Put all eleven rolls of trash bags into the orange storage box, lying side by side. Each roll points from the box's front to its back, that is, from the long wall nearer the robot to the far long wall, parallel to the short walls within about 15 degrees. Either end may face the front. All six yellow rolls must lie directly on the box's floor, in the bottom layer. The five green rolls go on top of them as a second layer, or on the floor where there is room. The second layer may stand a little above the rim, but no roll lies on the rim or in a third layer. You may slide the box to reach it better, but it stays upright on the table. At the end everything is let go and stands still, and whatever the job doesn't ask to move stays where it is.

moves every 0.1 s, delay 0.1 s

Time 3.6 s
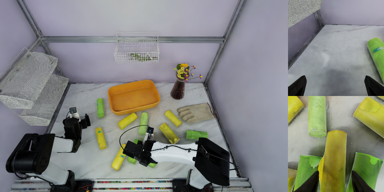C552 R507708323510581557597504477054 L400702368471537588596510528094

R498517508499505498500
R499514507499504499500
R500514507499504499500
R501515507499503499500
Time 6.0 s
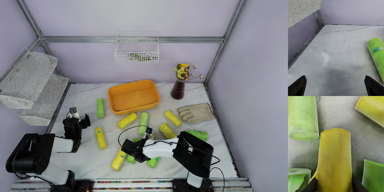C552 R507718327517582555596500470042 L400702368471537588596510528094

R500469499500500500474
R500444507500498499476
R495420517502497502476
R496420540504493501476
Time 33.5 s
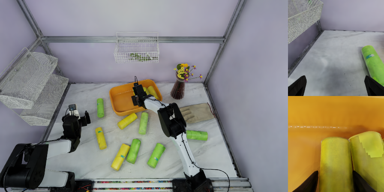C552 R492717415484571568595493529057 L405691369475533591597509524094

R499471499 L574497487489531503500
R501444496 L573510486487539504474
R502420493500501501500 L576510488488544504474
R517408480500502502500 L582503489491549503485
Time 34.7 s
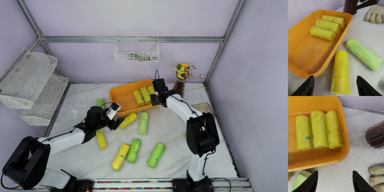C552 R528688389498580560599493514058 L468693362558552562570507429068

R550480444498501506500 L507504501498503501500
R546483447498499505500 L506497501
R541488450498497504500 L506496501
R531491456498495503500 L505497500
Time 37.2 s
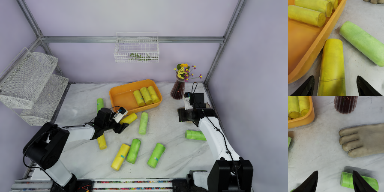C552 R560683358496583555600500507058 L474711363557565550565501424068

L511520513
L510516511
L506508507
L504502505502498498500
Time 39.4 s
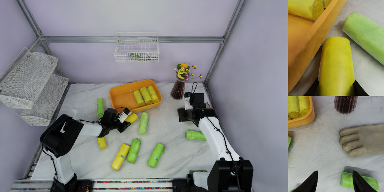C552 R560683358496583556600500507058 L478719367557565550566500425043

L498469493499500500474
L497442488500495499474
L497416486501489498490
L499400496503476495490
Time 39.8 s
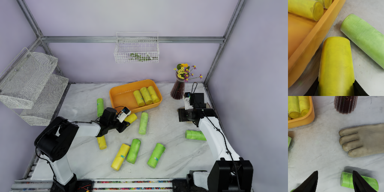C552 R560683358496583556600500507058 L477713365555567549568499426043

L496400506502466494490
L493429534499455494490
L488457556496449494490
L485490574495444494490
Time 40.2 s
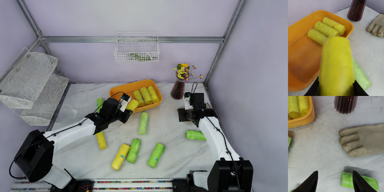C552 R560683358496583556600500507058 L483679372542558569587494451042

L482513581495442495490
L481527574497447495490
L481526567499451495490
L481521553502460496490
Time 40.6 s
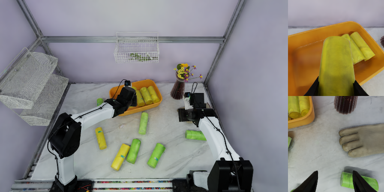C552 R560683359496583556600500507058 L484689397507562578599489500042

L483517544503467496490
L481513530502475498490
L480510523501481500490
L481503513501487501490
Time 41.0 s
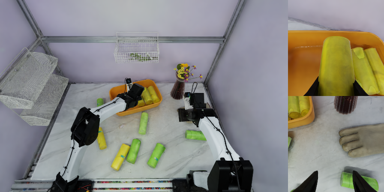C552 R560683359496583556600500507058 L484696409491561579596484523042

L483498507501491502490
L485494503501493502490
L488493503502495502490
L488493503502495502490
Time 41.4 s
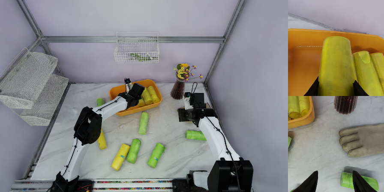C552 R560683359496583556600500507058 L483697410488561578595484527042

L488494503501496503490
L490494503501496502490
L492495503501497502490
L496497501
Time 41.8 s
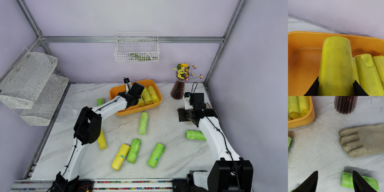C552 R560683359496583556600500507058 L481696411485560578594485530042

hold
L501502499
L502501499
L502501499
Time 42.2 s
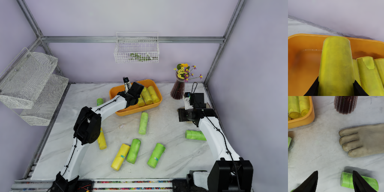C552 R560683359496583556600500507058 L480695411483560578594486531042

L502501499
L502501500
L502501500
L502501500
L502501500
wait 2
L503512500498501500490
L504525501497500501490
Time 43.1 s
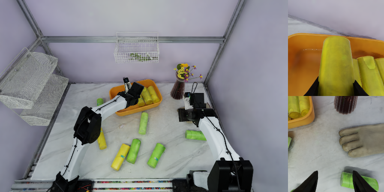C552 R560683359496583556600500507058 L479696411483560578594486532042

L504537501495500502490
L503543500494500503490
L502536500494500503490
L502526500496500501490
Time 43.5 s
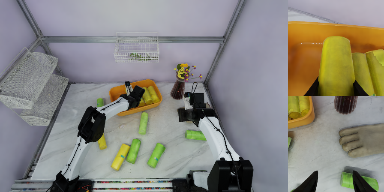C552 R560683359496583556600500507058 L480708411480564575594492533042

L504516501498500500490
L505513501498500500490
L508513502
L509515501
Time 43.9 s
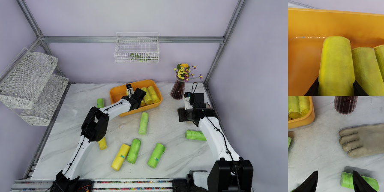C552 R560683359496583556600500507058 L481714413479565573594493533042

L506512498
L504508497
L503504497
L503503497
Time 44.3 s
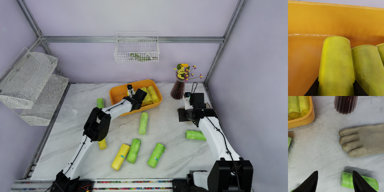C552 R560683359496583556600500507058 L482717413479565573594494533042

L503503497
L502503496
L502503497
L502503497
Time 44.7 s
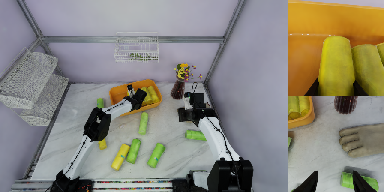C552 R560683359496583556600500507058 L482717413479565573594494533042

L501502498
L500502498
L500502499
L500502499
L500502499
hold
L500502499
hold
L500502499
L500502499
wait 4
L499502500
hold
hold
L499501500499500500516
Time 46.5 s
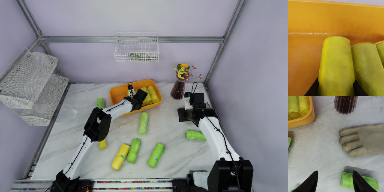C552 R560683359496583556600500507058 L482717412479566572594494533042

L499501500499500500516
L499499500500500500514
L500498500
L499485500
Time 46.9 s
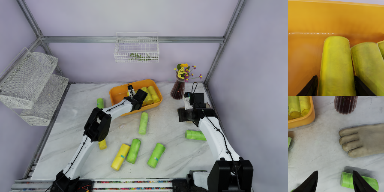C552 R560683359496583556600500507058 L482717412478566572594494533057

L498472500
L495448496
L492421493500501498500
L485404479502501495500
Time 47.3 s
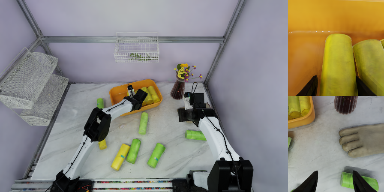C552 R560683359496583556600500507058 L481717410477568569594498533057

L479392467504501493500
L470408449505501491511
L466435438504501491511
L466465431502502491507
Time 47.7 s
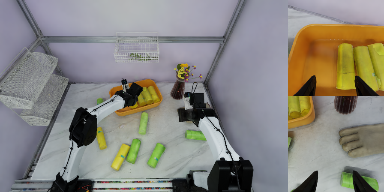C552 R560683359496583556600500507058 L474693398480569570595495532065

L470479433502503490500
L473480435504503489500
L473475437506502487500
L474473438507502486500
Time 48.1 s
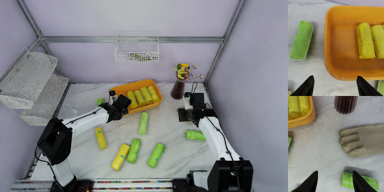C552 R560683359496583556600500507058 L459693370485574566595493529069

L474475438506502486500
L472484437505501487500
L471493436504501489500
L472505441502501491500
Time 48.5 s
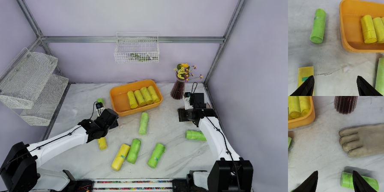C552 R560683359496583556600500507058 L449690348495572569595482526069

L473514447501500493500
L477522463497498499500
L481527474493496504500
L486523490492495506500
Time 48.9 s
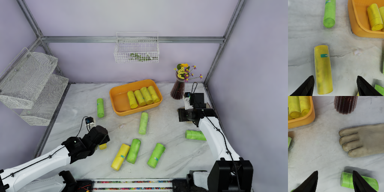C552 R560683359496583556600500507058 L442697334497575566595481526069

L489520498494495506500
L491510501497496504500
L494502501500497501500
L495495502502497499500
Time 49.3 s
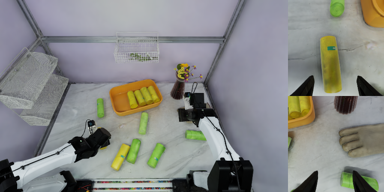C552 R560683359496583556600500507058 L441703332491579561595489529069

L495495503502497499500
L495494503502497499500
L495494503502498499500
L496495502
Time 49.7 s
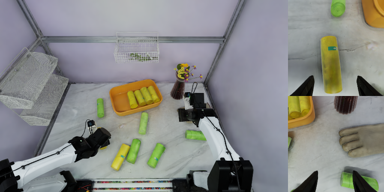C552 R560683359496583556600500507058 L441703332490579560595489530069

L497495501
L499496501
L499498500
hold
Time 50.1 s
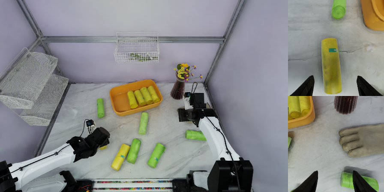C552 R560683359496583556600500507058 L440702333491578562594487530069

hold
L496514506497497504500
L495529512494495506500
L494541516491493508500
L496542517492493508500
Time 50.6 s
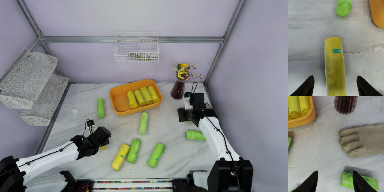C552 R560683359496583556600500507058 L438708334484581557594494535069

L501530517496495504500
L504520517500497500500
L507507516503498497500
L508501514504499497500
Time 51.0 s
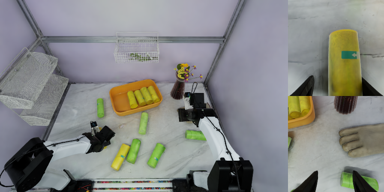C552 R560683359496583556600500507058 L435719337475584549592504540069

L507499509503500498500
L506499507
L505499506
L505500505
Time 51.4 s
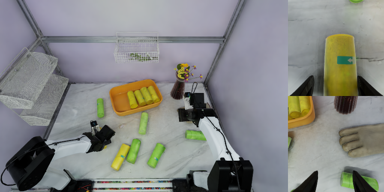C552 R560683359496583556600500507058 L436719338476583550592502540069

L504499505
L503499504
L502499502
hold
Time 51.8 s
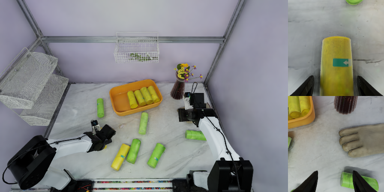C552 R560683359496583556600500507058 L437719339476583551592501540069

hold
hold
L500500500500500500460
L500501499500500500460
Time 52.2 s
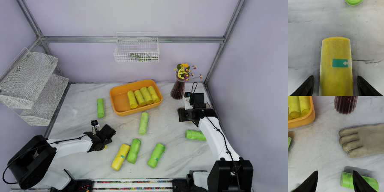C552 R560683359496583556600500507058 L437719339476583551591502540051

L500500499500500500477
L500500499500500500491
L500484500500500500480
L500468500500500500480
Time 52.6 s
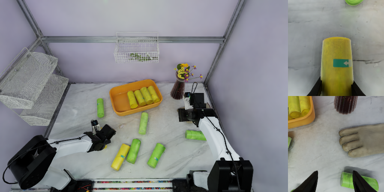C552 R560683359496583556600500507058 L437719339476583550591502540036

L502442506500500500481
L503423510501501500490
L507427527501502502490
L508441538499503505490
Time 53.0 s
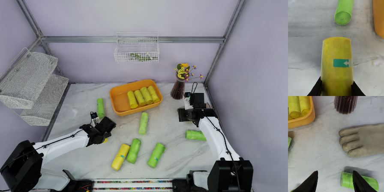C552 R560682359496583556600500507058 L441701345479581554592497540036

L510469553497503507490
L514489563496505508490
L518501569498506508490
L522502573500506506490
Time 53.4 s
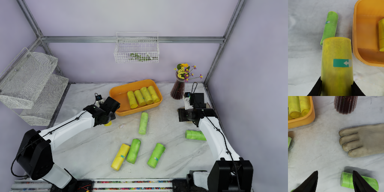C552 R560682359496583556600500507058 L448690367476580555592501539036

L524500573502506504490
L524499573504506502490
L519502563503505502490
L517505554502504501490
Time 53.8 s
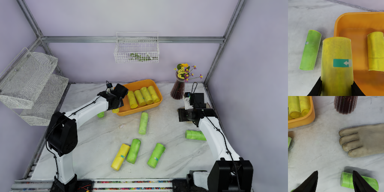C552 R560682359496583556600500507058 L456691391476578558594503535036

L513515542499503502490
L510524534497502502490
L505536519493502504490
L500544509490501505490
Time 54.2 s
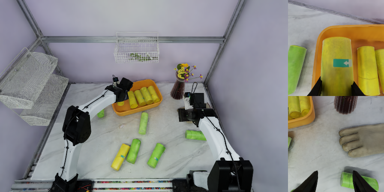C552 R560682359496583556600500507058 L461697404475577559594505533036

L497544501490501505490
L497539500491500504490
L496530499493500503490
L495523500495500502490
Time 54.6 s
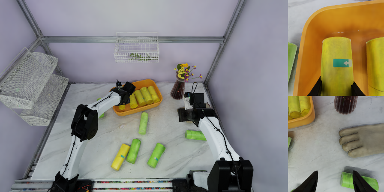C552 R560682359496583556600500507058 L461710403471580552594513532036

L493518500496500501490
L492517499
L492515500
L494514499
